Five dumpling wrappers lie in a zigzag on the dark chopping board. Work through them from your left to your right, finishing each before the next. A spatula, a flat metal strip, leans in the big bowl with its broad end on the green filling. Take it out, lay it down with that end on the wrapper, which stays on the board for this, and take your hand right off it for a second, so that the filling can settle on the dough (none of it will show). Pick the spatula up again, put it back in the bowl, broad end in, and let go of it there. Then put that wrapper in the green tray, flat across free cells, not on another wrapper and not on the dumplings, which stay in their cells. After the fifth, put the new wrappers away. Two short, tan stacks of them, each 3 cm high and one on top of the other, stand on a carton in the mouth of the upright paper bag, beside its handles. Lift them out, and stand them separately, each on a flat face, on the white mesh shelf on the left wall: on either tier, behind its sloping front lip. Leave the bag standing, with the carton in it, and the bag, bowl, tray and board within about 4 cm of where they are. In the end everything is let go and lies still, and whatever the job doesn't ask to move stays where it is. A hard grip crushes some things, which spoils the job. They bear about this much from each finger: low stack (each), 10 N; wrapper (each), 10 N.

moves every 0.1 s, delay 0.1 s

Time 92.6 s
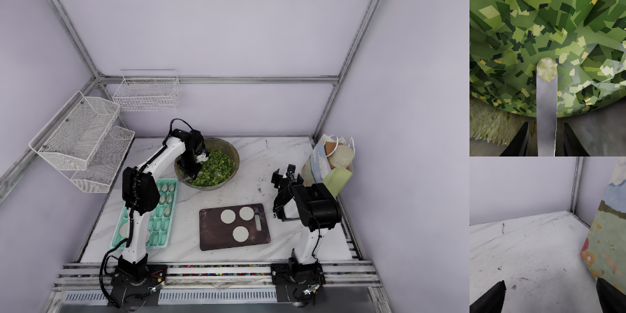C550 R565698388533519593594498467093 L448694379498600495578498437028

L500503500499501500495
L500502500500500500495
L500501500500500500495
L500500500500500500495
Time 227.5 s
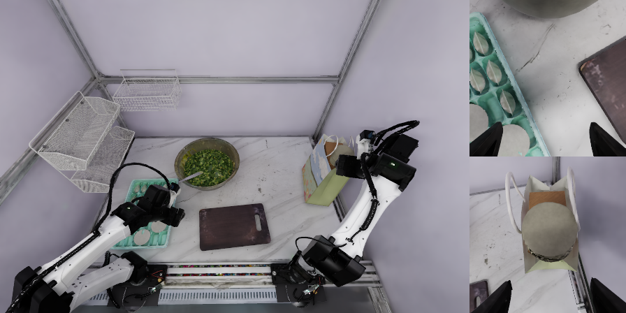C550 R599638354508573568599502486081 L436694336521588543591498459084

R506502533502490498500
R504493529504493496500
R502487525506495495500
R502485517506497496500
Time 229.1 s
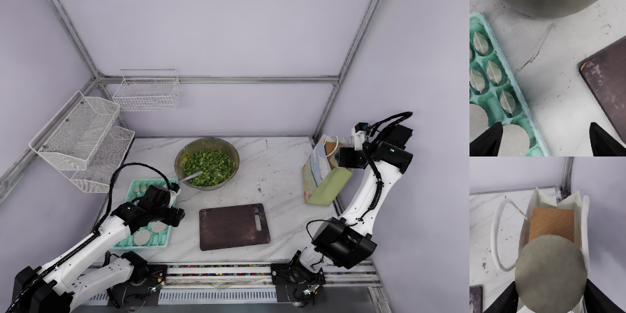C550 R601639364503572570600501495064 L436694336521588543591498459084

R502500499
R501500499
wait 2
R500494491
R499489483
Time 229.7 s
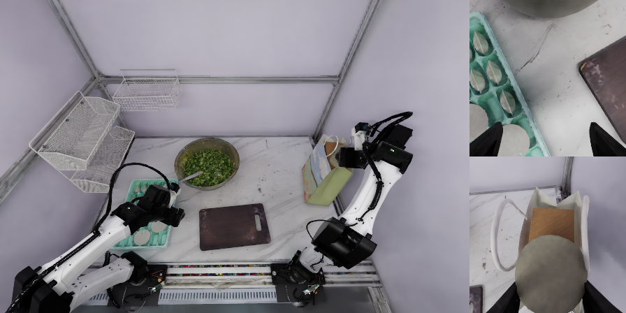C550 R601639364503572570600501495062 L436694336521588543591498459084

R496487478
R494488475
R490489477
R488490479
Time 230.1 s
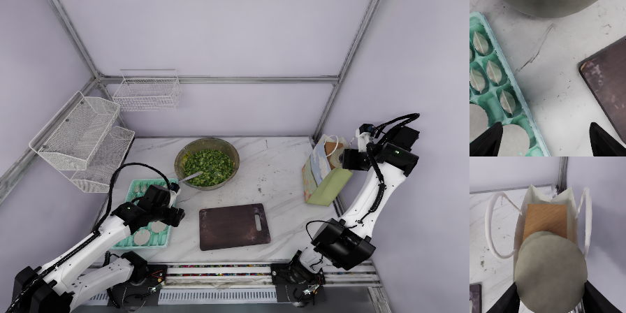C550 R602637359505572569600500492062 L436694336521588543591498459084

R488492482501497501500
R489493486
R489494487
R489495486
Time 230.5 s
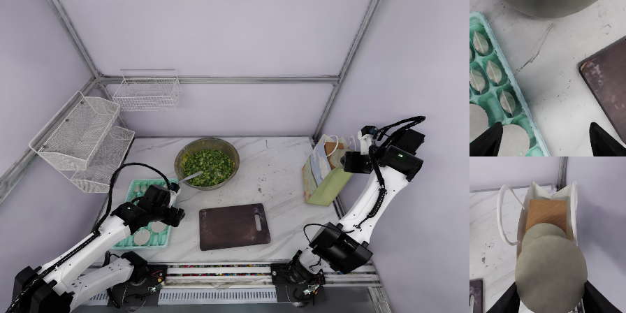C550 R602636356505572569600499493062 L436694336521588543591498459084

R490495485
R490495486
R489496489
R490497492
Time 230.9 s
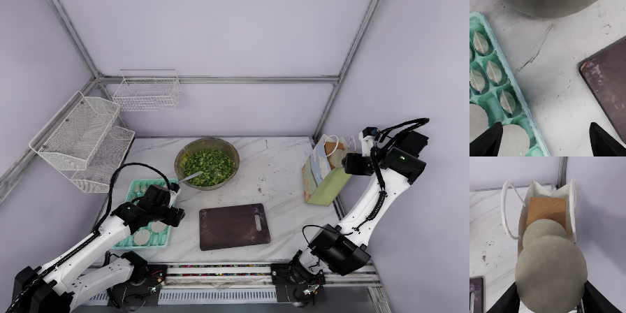C550 R601635354505572570600499493062 L436694336521588543591498459084

R490498493
R491497493
R491497493
R492498494
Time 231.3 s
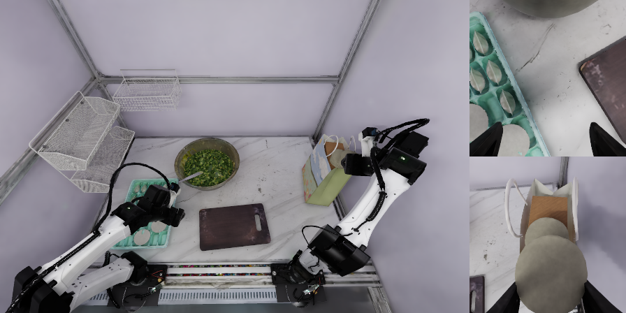C550 R601635353504572570600500494062 L436694336521588543591498459084

R494498496
R497500499
hold
hold
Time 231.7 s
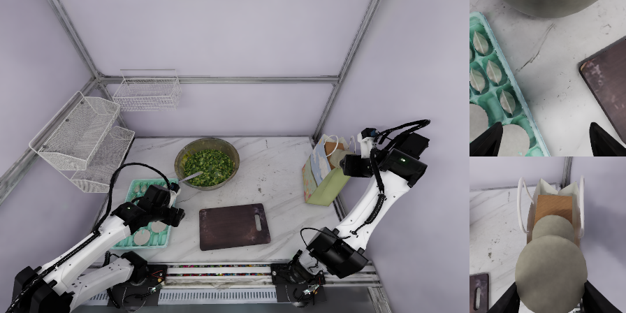C550 R599634352503571570600501495062 L436694336521588543591498459084

R502501501
R502501501
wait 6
R492500497
R482500493499499500500
R468500488499498500500
R458500483499498500500
R459501482499498499500
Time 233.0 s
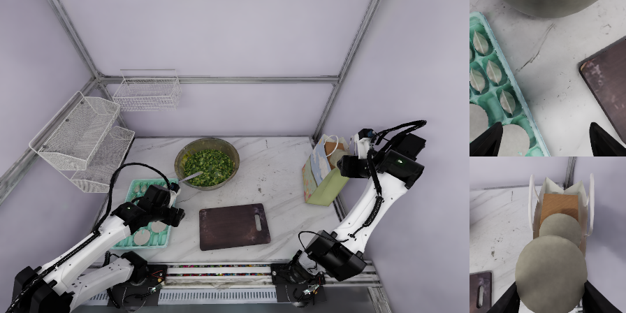C550 R592634351500571571600501499062 L436694336521588543591498459084

R461505482
R463511484498501500500
R462514485497501500500
R478509490498502499500
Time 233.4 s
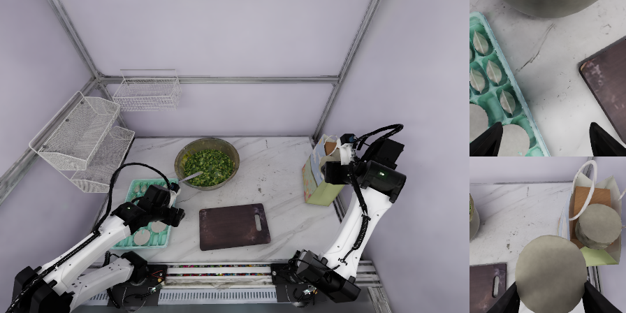C550 R577636345495571570600502505062 L436694336521588543591498459084

R480509493500503498500
R478514495500504498500
R470520494500502498500
R470519495501503498500
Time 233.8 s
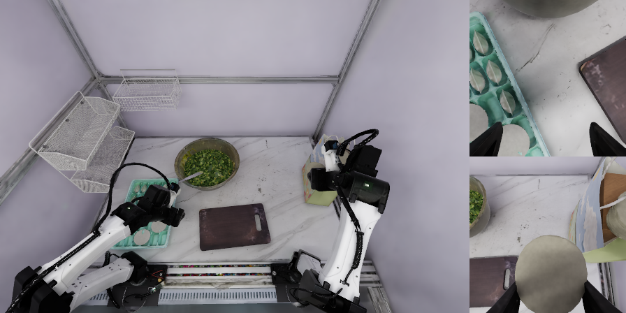C550 R565640342491573567599503510062 L436694336521588543591498459084

R474518498503505497500
R476519502503506497500
R490512505504508497500
R491510507505510498500
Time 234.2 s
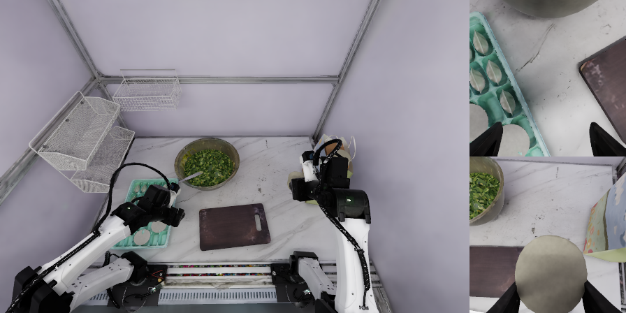C550 R552648338487575564598503517062 L436694336521588543591498459084

R487511507506509498500
R476516505506506498500
R486509506506507499500
R489508509508510499500
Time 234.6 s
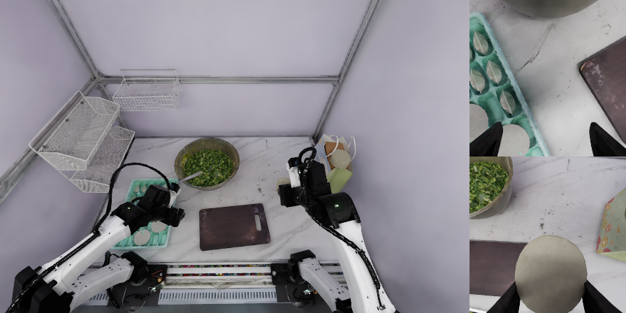C550 R543655336486577563598502520061 L436694336521588543591498459084

R486509510509510499500
R475515507508507499500
R485508508507508499500
R486507510508510500500
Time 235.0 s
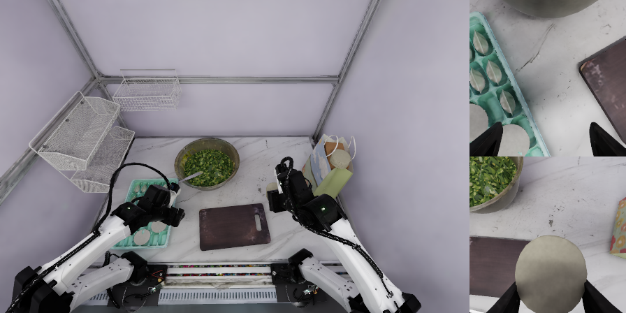C550 R534661335485577562597501522061 L436694336521588543591498459084

R482509511509509500500
R473516508508506500500
R482511509507507500500
R482509510508508501500
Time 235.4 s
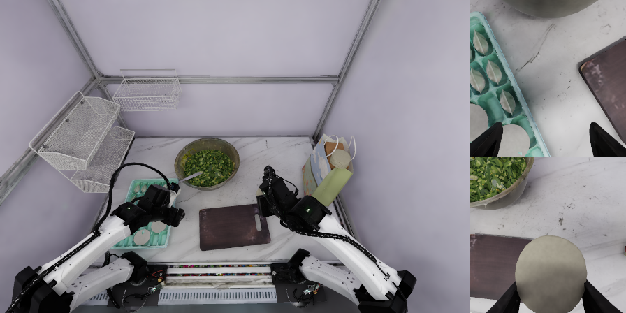C550 R526667334485577562597500523061 L436694336521588543591498459084

R479509510509508501500
R471515507509505500500
R480510508508506500500
R480509509509507501500
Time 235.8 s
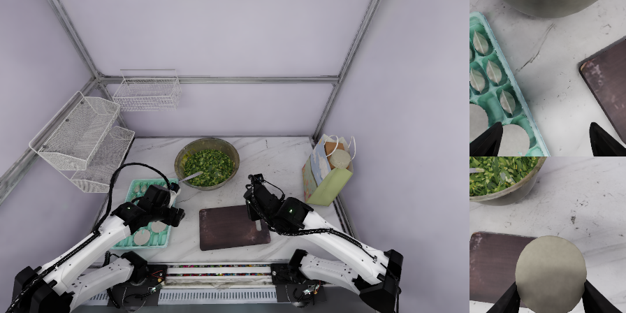C550 R517673333485577561597499525061 L436694336521588543591498459084

R477509509510507502500
R469515507509505501500
R479511507508505501500
R480510508509505502500
